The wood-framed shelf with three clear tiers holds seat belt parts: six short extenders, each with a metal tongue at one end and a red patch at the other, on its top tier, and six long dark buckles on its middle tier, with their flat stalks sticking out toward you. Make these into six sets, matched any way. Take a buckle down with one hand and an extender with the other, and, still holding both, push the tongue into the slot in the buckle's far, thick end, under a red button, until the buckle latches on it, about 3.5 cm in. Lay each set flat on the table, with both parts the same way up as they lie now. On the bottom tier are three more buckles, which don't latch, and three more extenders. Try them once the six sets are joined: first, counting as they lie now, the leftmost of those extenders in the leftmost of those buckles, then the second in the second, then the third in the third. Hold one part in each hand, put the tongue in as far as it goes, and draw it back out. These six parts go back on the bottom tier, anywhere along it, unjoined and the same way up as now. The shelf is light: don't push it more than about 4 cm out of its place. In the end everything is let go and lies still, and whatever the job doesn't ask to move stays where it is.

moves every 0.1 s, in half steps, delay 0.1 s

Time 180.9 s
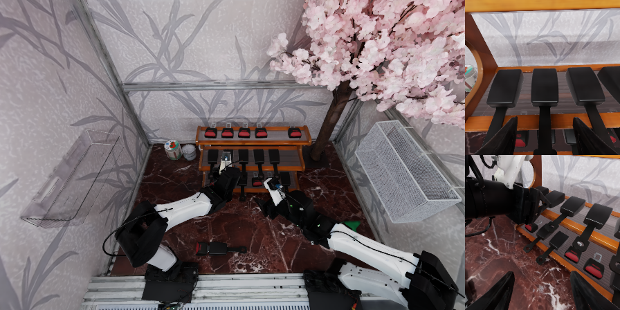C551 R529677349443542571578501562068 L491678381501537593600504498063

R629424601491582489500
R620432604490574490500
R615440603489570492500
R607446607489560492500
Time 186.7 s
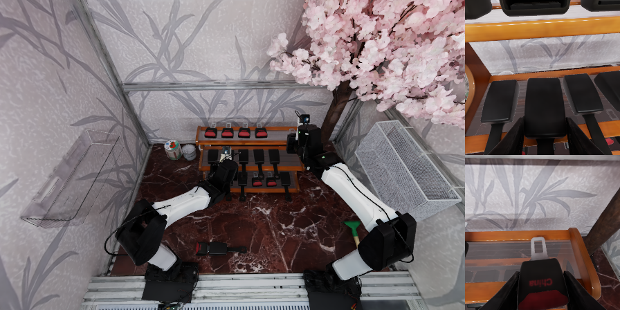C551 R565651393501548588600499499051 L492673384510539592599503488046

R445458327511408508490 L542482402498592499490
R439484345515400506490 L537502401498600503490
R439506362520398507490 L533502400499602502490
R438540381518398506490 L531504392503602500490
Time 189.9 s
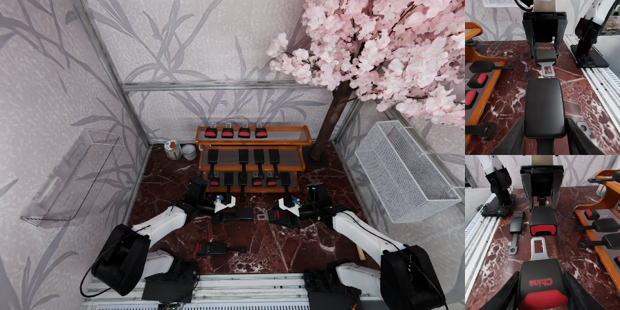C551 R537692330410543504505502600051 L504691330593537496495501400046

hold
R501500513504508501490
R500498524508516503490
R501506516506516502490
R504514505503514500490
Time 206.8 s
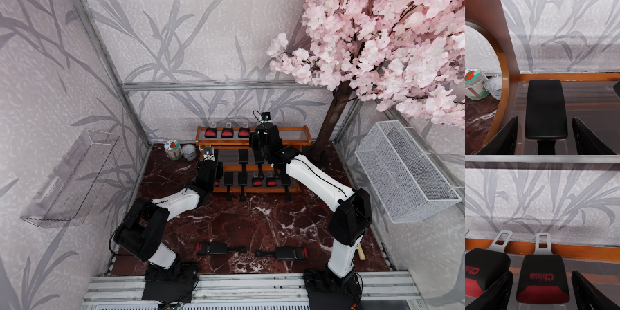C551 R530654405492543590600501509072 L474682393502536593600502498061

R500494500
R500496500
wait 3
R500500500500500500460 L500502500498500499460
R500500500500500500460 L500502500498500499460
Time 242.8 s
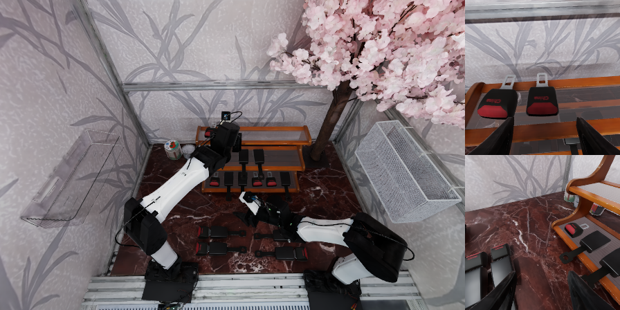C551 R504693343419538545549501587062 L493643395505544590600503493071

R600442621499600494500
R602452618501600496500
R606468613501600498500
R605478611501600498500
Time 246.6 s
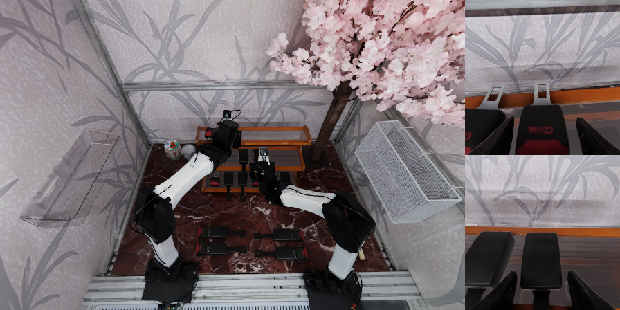C551 R531685392496537593600501504062 L493650406505543590600503493071

hold
R503502500
R503502500
hold
R501504498
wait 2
R501502498500500500460 L500500500501498498460
R501502498500500500460 L500500500501498498460
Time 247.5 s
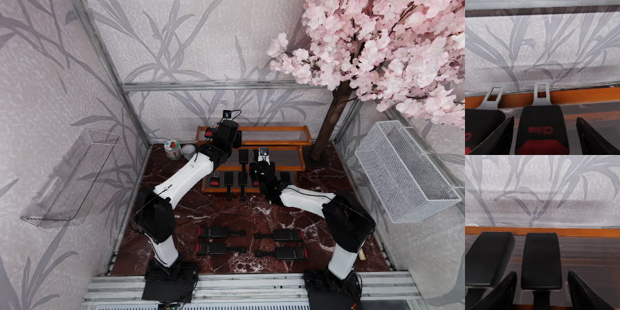C551 R531685392496537593600501504054 L493650406505543590600503493061

R501504498498500499460 L500502500498500499460
R501504498498500499460 L500502500500500500460
R501504498498500499460 L500502500500500500460
L500502500500500500460
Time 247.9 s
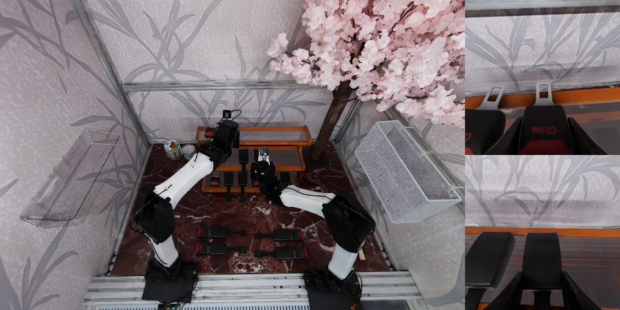C551 R531685392496537593600501504046 L493650406505543590600503493050

R506492492496502495490 L494490491496498502490
R509482487493502493490 L491480481493496503490
R509460460493502493490 L492464450495498504490
R510436435491500491490 L493452421
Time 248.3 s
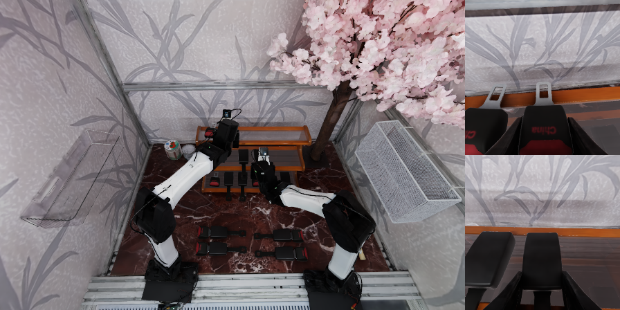C551 R531685392496538593600500504046 L493649405505545589600504493050

R502416408497480498490 L501452380500520500490
R491400390504460505490 L511448348504542495490
R490426384509434511490 L511466331505570494490
R480452387512412511490 L520482329506590495490
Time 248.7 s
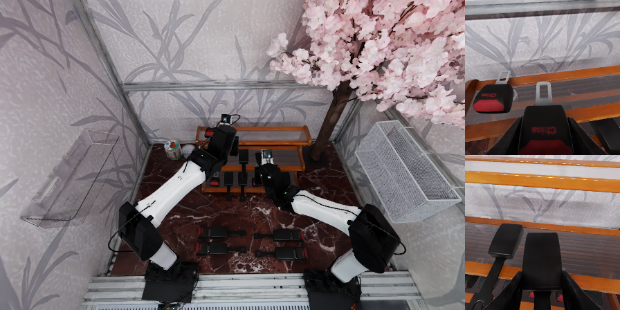C551 R532675379487540591599499515046 L493643388515545588598502482050

R479492389511402508490 L528516342510600497490
R479504393510400507490 L532536357512604497490
R476506386511398508490 L527566377514604498490
R475502381512396511490 L528580382515606496490
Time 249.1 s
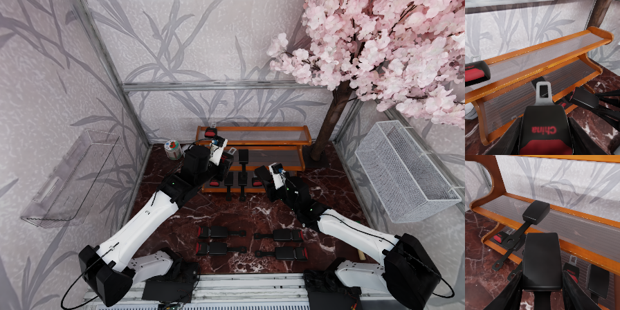C551 R535680362452542577585501553046 L492648364551544574582500443050

R480502374511396513490 L526592383515606496490
R484506372511396513490 L522594380515606493490
R489510369511398513490 L518594380514604491490
R496518366508398513490 L512596378513602489490
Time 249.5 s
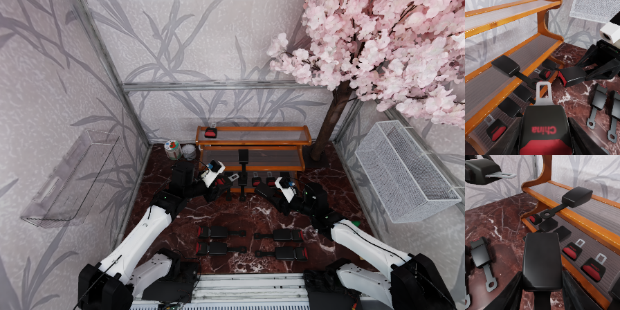C551 R537686348423541549556504583046 L491667350577545545551499414050

R498518373508406513490 L510594384513596489490
R500516381507412515490 L508598390510590490490
R482516415506434509490 L522584415507570493490
R466504451508454506490 L536566440506550495490
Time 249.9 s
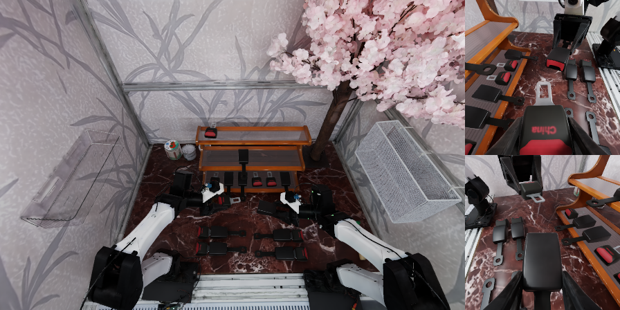C551 R538693335410539517520504598046 L492684338589545511512501401050

R458486477510472507490 L542534452502532494490
R455476487507482507490 L543512457497520493490
R467474494505488506490 L527502470496512492490
R480474500503494507490 L514500478494506495490
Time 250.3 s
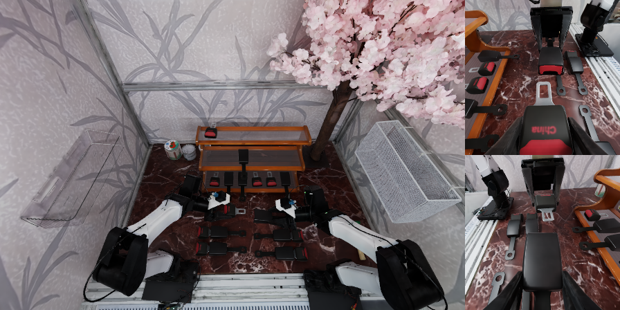C551 R533695330408539505506502600046 L497691333589545498497503400050

R489478505501498506490 L505502484492504497490
R492478504 L502504480492504497490
R492480501 L502504480492504497490
R493482500 L502506480492504497490
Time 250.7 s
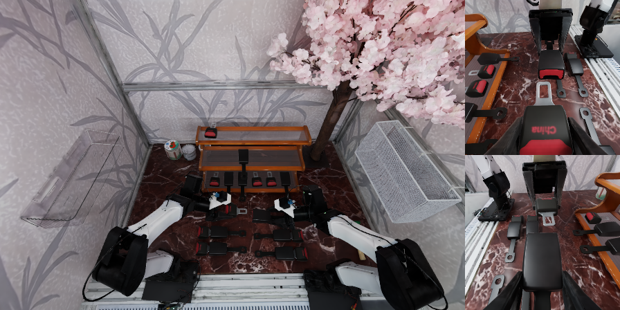C551 R532695330408539505506502600046 L498690333590544498496504400050

R493482500 L501504481492504497490
R496486499 L502500484495504496490
R497490498 L501494488497504498490
R498492496 L501494491
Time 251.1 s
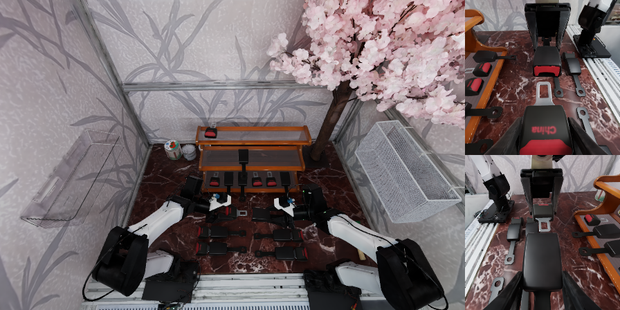C551 R532693331408538505506502600046 L498692331590544497496501400050

R499494494 L500494493
R498494496 L501496496
R500496497 L500496497
R500496497
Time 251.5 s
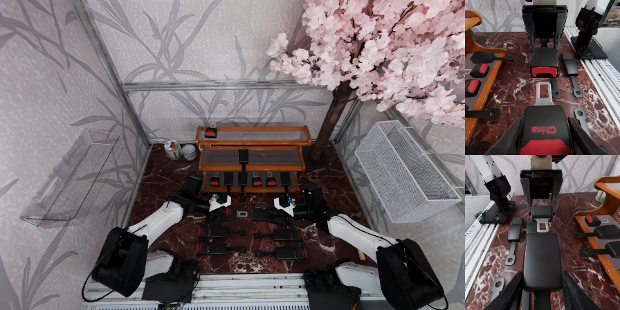C551 R531693331407537504505502600046 L498691330590543495495500400050

hold
hold
L500498503
L502498504
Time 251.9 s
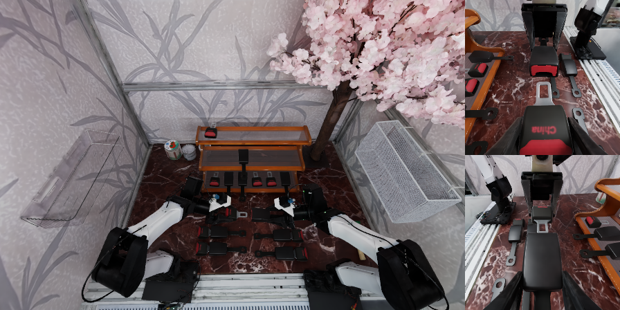C551 R531692330407537504505502600046 L498691330590543495495499400050

L502498504
L502498504
L501498506
L501498506
L500498503
L500498503
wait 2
L508500506502498501490
L514500508502496504490
L518500506
L516502509501494506490
L513504509501492506490
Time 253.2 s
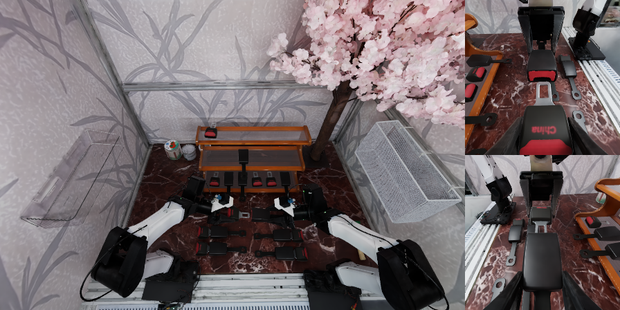C551 R531692330407537504505502600046 L500691329590543494493501400050

L512504511501492506490
L510508510500492507490
L507510510500492507490
L506510509500492507490
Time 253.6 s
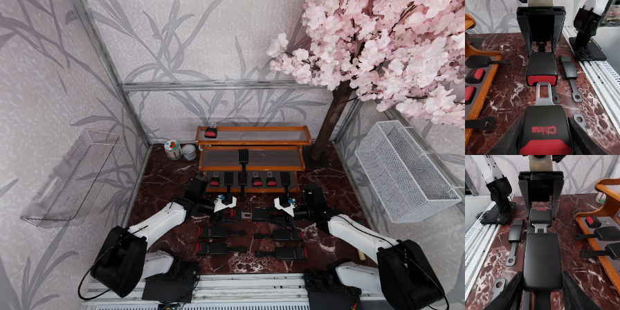C551 R531692330407537504505502600046 L503691329589544494493501400050

L507510510501490508490
L512504511501492506490
L515498511502492501490
R497500500 L519496511504496495490
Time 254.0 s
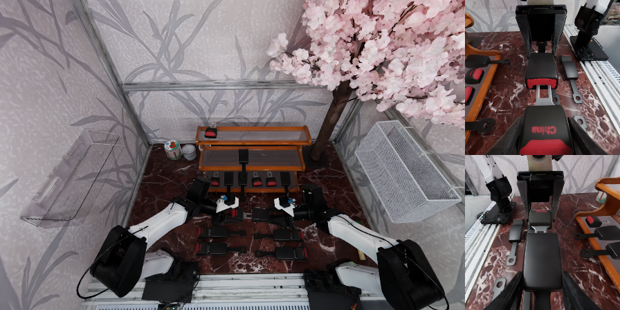C551 R531692330407537504505502600046 L505691328589546494493501400050

R494500501 L521494512506500492490
R492500501 L517500510504502491490
R489502502 L514508505502502494490
R484498501502498501490 L516500502501504491490
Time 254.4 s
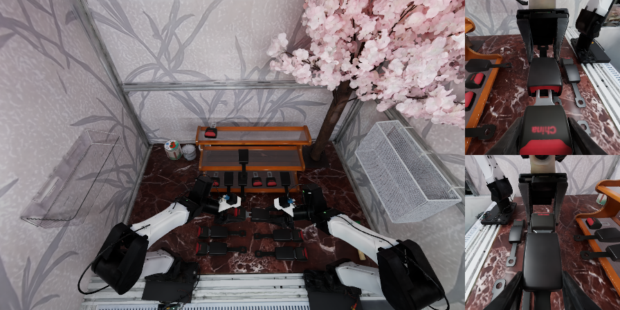C551 R531692330407536503504501600046 L507690329590544495493502400050

R480496500503496502490 L518494498504504491490
R481492499505494504490 L520488497505506489490
R479488495504492505490 L521484495507508487490
R484490495504492505490 L518486496508506489490
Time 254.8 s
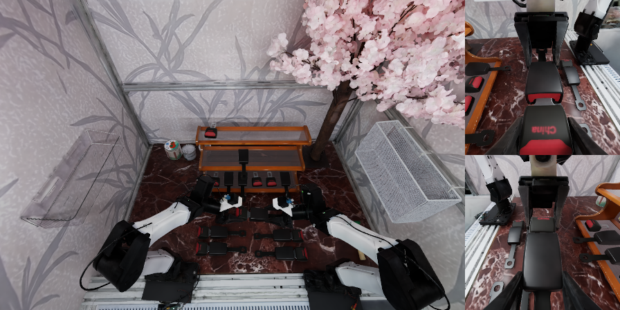C551 R529691330407536504504500600046 L508690329590542493492502400050

R484490495504492505490 L518486496508508489490
R484490495504492505490 L518484496508508489490
R484488495504492505490 L516484495508508489490
R488498499500496503490 L510496500505502494490
R494506501498500499490 L503506502501498498490
R502512501495502496490 L495514504499496502490
R510516503494504495490 L486520505498494503490
R509516501494504495490 L486520505498494503490
R509516501494504495490 L490518503498496503490
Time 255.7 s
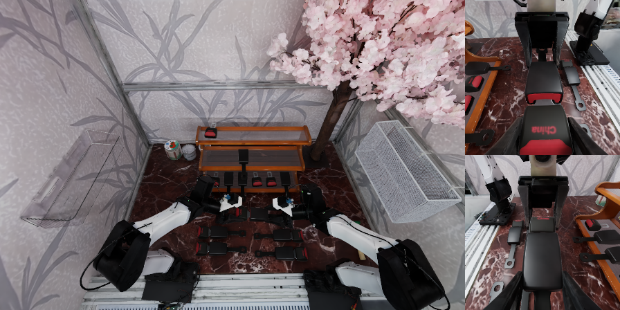C551 R529691330407536504504500600046 L508690329590542494492502400050

R506514499494502495490 L490518503498496503490
R506514499494502495490 L490518503498496503490
R506514499495502496490 L490518503498496503490
R504514501495502496490 L490518503498494503490
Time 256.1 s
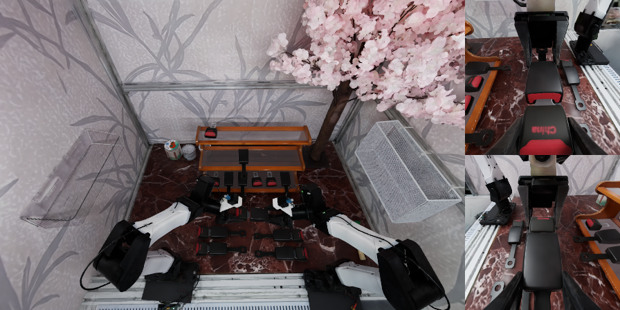C551 R530692330407537504504501600046 L508690329590542493492502400050

R504514501495502496490 L490516503498494503490
R504514501495502496490 L492516504498494503490
R504512501 L492512504496496505490
R504510501 L492512504496496505490
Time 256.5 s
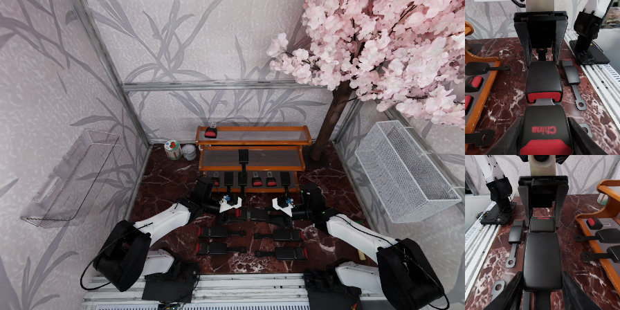C551 R530692330407537503504501600046 L508691329591542494492503400050

R504508501 L492510504496496505490
R504508501 L492510504496496505490
R504508501 L492510504496496505490
R504508501 L492510504496496505490
R504508501 L492510504496496505490
R504508501 L492510504496496505490
R504508501 L492510504496496505490
R504508501 L492510504496496505490
R504508501 L492510504496496505490
R504508501 L492510504496496505522
R504508501 L492510504496496505522
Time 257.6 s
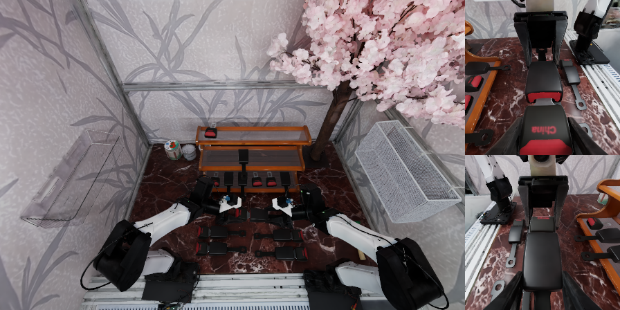C551 R530692330407537503504501600046 L508691329591542494492503400051

R504508501 L493510503496496505519
L502508494
R494492501506498505490 L504506491
R494490501506498505490 L505504494
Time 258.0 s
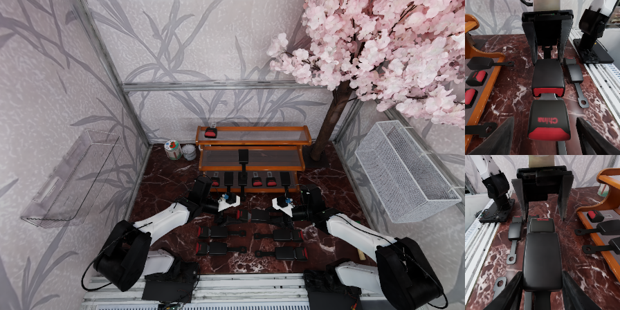C551 R531695330408540504506505600046 L506692331590543496495501400070

R485498517513502507490 L494492491495500504500
R474506533519506508490 L484480488488500506500
R426514555517510510490 L469450519491480506500
R381514569515512513490 L461416551498462503500
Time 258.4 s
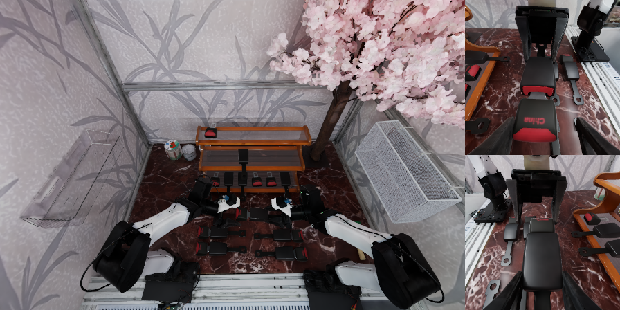C551 R529697332408538506507502600046 L505693329589546495496496400070

R352518575512510511490 L453394589504438501500
R343512581511510513490 L448390613506420499500
R343502584514508515490 L442398621501412498500
R347506575512506514490 L438402620500408497500
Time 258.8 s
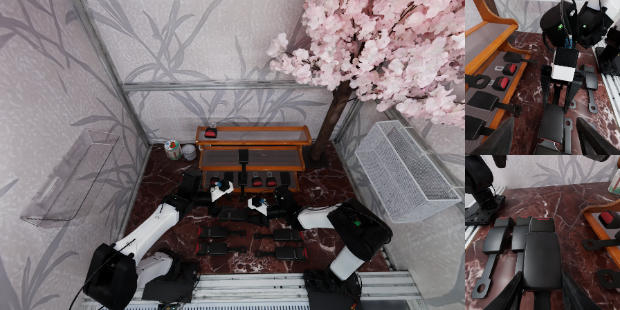C551 R507708338408540502504505600046 L498679341586547521524500403070

R385512550511504513490 L435400621501408498500
R418518527509502511490 L429396619501406498500
R459520510507500510490 L426396617504406498500
R477520501507498510490 L422400611504406498500
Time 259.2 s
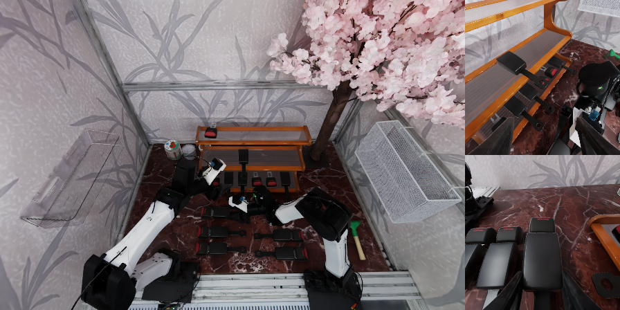C551 R490716342408539500502504600046 L490666358568548555562501422070

R484512498507498510490 L421406609503406500500
R485508494507496510490 L423404603503406500500
R487506493507496507490 L426400602507408497500
R490506493504496505490 L426398599510408497500
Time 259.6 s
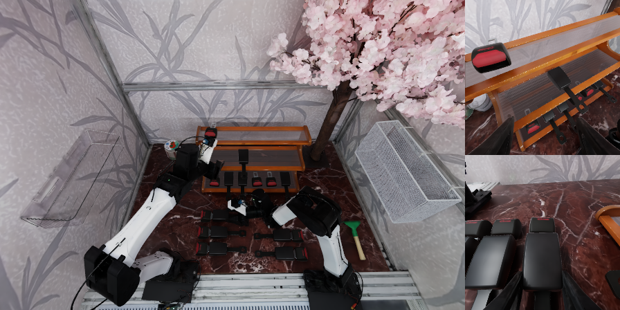C551 R489722342408539500501504600046 L481652375538549579589503454070

R492500494504498505490 L441424598512420494500
R492496494 L458446596516432492500
R492496494 L480480569510454493500
R494498495 L499490549507474493500
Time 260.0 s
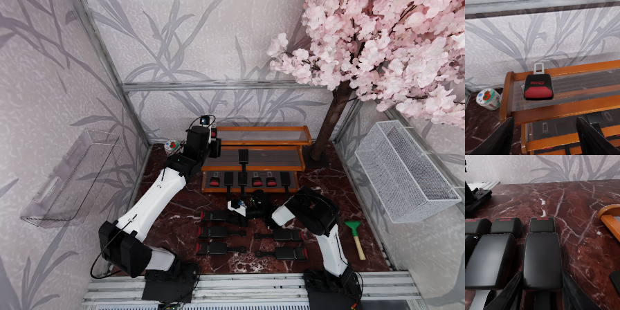C551 R489722342408538500501504600046 L475645391508548588599505488070

R494498495 L503474527510486493500
R494498495 L502458518514492491500
R494496495 L499454512516494492500
R497496498 L499456512516494492500
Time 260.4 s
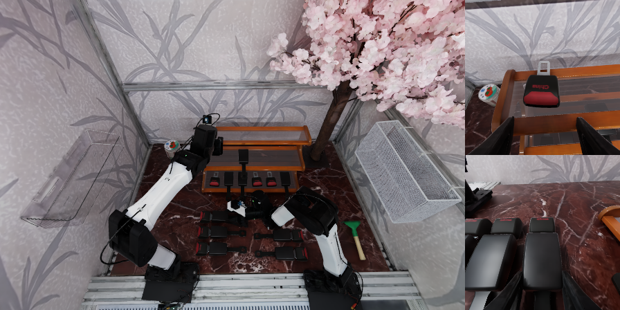C551 R488722341407537499500503600046 L475649394503550587600506494070

L499456512516494492500
L500456510516494492500
L501462508513496492500
L501472506509498494500
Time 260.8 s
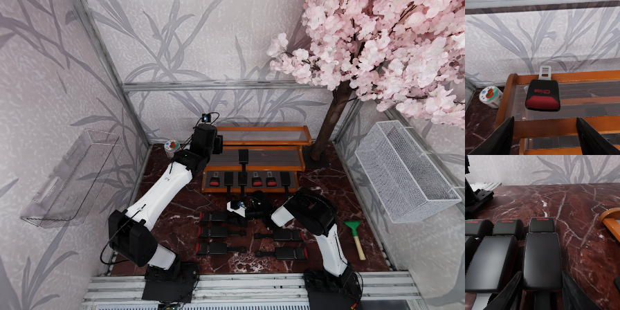C551 R488722341407537499500502600046 L475646395502546589600505496070

L500484503
L500494500
hold
hold
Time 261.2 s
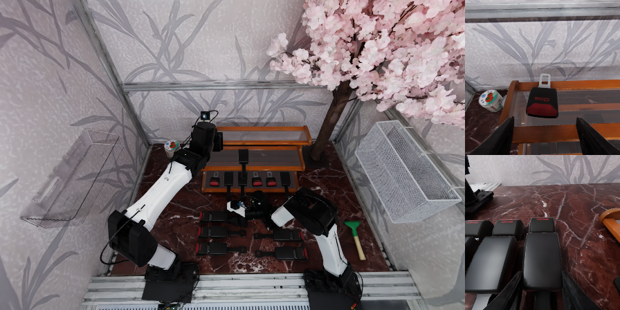C551 R488722341407536499500502600046 L475643396502543590600503496070

hold
R500502500500500500514
R500500500500500500512
R500500500500500500511
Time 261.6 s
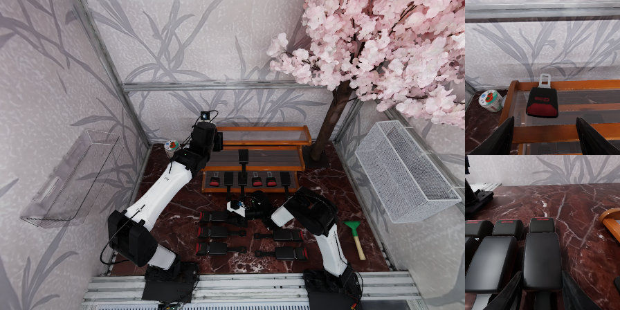C551 R488721341407536499500502600052 L475643396502543590600503496070

R503508500
R503512500496500495500
R503512500496500495500
R513502499491504491500
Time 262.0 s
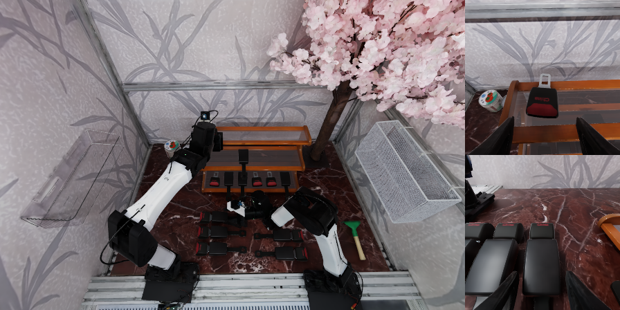C551 R488721341406535499499501600057 L475643396502543590600503496070

R520490500489506487500
R532448521488526486505
R540406544492546487505
R549370575498572489500
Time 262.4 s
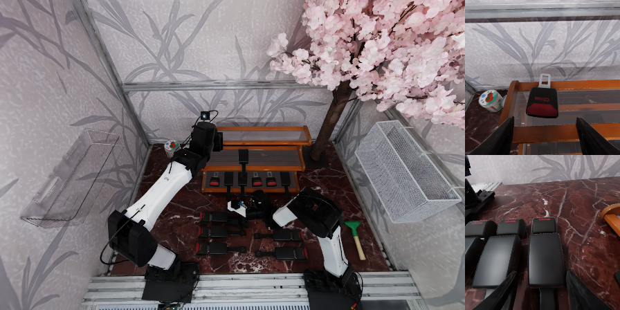C551 R490719340408540501504506600060 L475643396502543590600503496070

R555364594501590488500
R564374596498600486500
R570386595496602485500
R563392590500602490500
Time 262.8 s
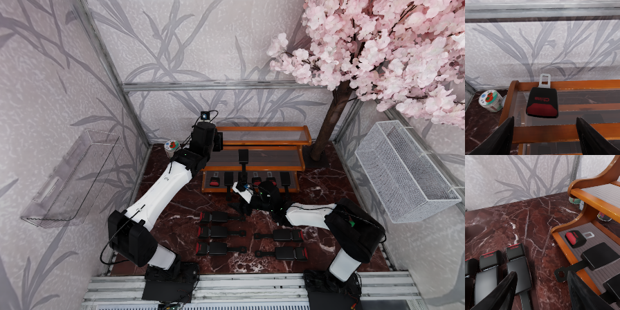C551 R497694353416540537541503591061 L475643396502543590600503496070

R566394590505602494500
R570420588505602496500
R574438586506602499500
R575464581507602500500
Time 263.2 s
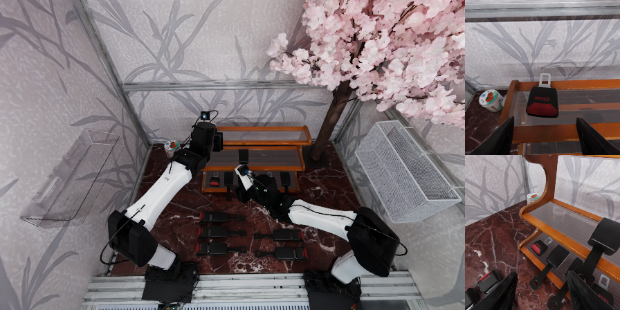C551 R503679364440540569576501565061 L475643396502544590600503496070

R570488578507600500500
R569516572504598495500
R568524566504596495500
R545508554504572498500
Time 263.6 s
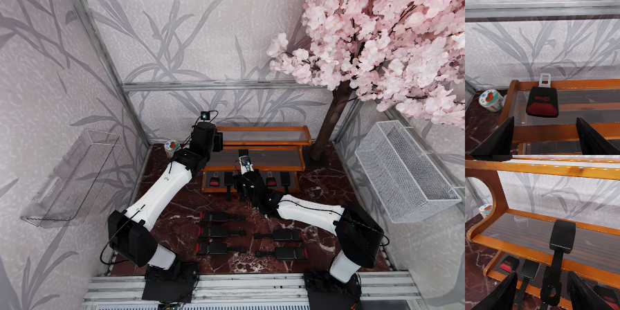C551 R509679375476540588596500527061 L475643396502544590600503496070

R521496540506548502500
R513486519506528502500
R514484508504518501500
R513486502506512499500
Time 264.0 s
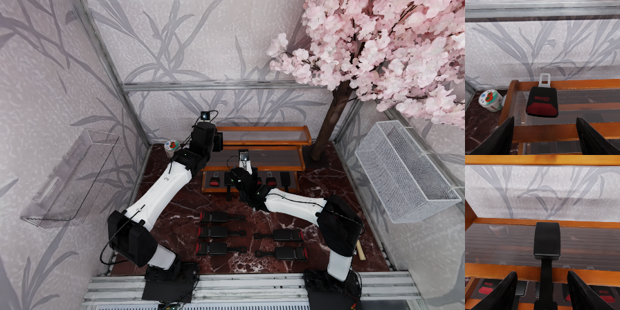C551 R511681381494540592600500506061 L475643396502544590600503496070

R512486501504510498500
R509486501506510499500
R509486501504508498500
R506488502504508498500
